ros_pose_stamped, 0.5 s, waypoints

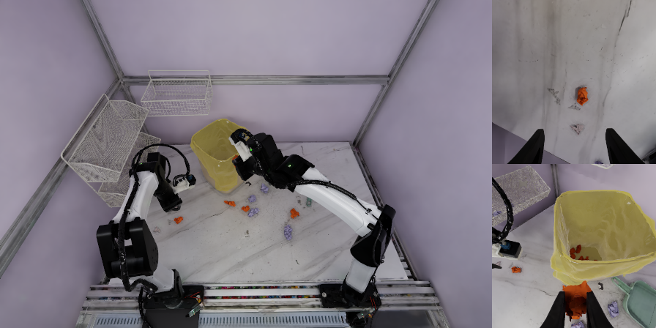R 361 83 318, 62 55 -55, 67 -74 3, 18. L 304 336 136, 13 -7 -99, -83 -55 -7, 56. Camera -127 61 904, 63 -1 -78, -1 -100 0
right_pose: {position: {x: 0.3607, y: 0.0828, z: 0.3177}, orientation: {x: -0.820, y: -0.325, z: -0.444, w: 0.160}}
right_gripper: {position: 0.0185}
left_pose: {position: {x: 0.3038, y: 0.3359, z: 0.1356}, orientation: {x: -0.876, y: 0.476, z: -0.075, w: 0.001}}
left_gripper: {position: 0.0565}

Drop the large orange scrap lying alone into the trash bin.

right_pose: {position: {x: 0.4353, y: 0.1045, z: 0.3643}, orientation: {x: -0.762, y: -0.292, z: -0.542, w: 0.199}}
right_gripper: {position: 0.0043}
left_pose: {position: {x: 0.2825, y: 0.3456, z: 0.1007}, orientation: {x: -0.859, y: 0.510, z: -0.027, w: -0.017}}
